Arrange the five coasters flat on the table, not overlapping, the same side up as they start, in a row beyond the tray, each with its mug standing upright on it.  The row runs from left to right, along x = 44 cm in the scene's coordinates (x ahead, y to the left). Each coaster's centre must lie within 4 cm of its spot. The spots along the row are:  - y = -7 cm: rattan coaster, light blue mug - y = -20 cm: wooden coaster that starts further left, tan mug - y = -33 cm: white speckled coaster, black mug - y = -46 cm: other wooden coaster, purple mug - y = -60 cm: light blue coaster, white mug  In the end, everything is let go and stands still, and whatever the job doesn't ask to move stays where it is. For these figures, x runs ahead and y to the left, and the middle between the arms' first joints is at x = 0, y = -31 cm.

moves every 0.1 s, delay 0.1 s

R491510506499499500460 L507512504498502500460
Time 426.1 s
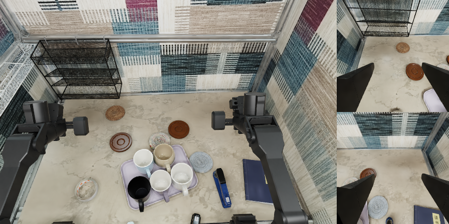C551 R551651366495562579600503504086 L402652362499565576600499502087

R482521512497499500460 L514524508496503501460
R471535520494498499466 L524541513493506501465
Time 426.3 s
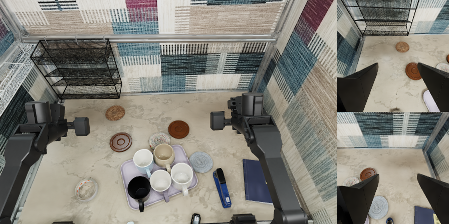C551 R549653368495562578600502505059 L404655363500567574600499501060

R465542524492498499487 L529550516490509502487
R460547526490497499506 L532556518488511502506
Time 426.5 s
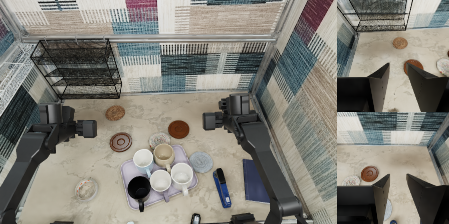C551 R543660372494566575600502506033 L409664366503571571600500496033

R459547526489497499500 L533556518487512502500
R459547527488496499500 L534557518487512502500
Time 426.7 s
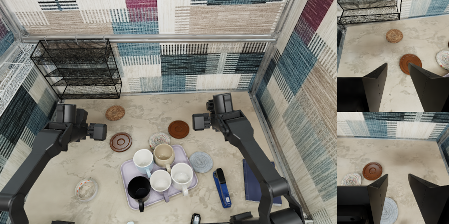C551 R534670377493572570600501508037 L415675369507577564599500489037

R459546528489496499500 L534557518487512502500
R459546528489496499500 L531552517489510502500
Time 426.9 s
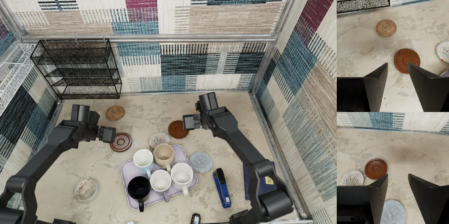C551 R526680382492577563599501511037 L422687372511583555598500480036

R459546527489496500500 L529548516490509502500
R462543525491497500500 L522536513493506501500
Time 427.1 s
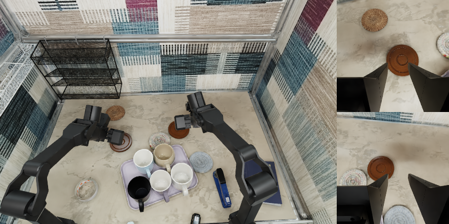C551 R518690387492582557599501514037 L428698375514587547596499473036

R465541523492498499500 L517526510496504501500
R472531518494498499500 L509513505
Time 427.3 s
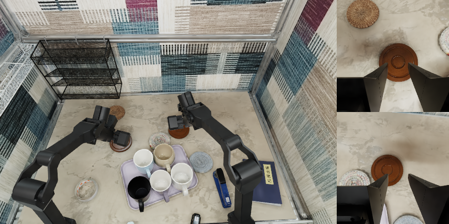C551 R510699392491585551599501516037 L432705377515589543595499470036

R480522514496499500500 L503504502
R491511507
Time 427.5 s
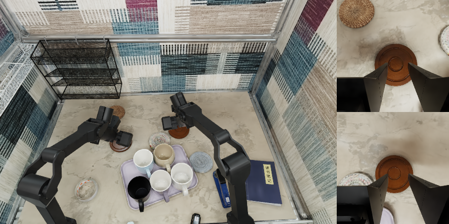C551 R505705395491587548599501517037 L434707378515590542595499468036

R496503502
hold
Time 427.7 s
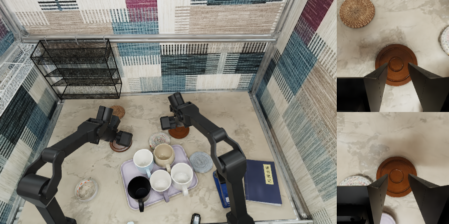C551 R504706396491588547599501517037 L433707378515590542595499469036

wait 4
R500510502 L500509502
R501519504 L501519504
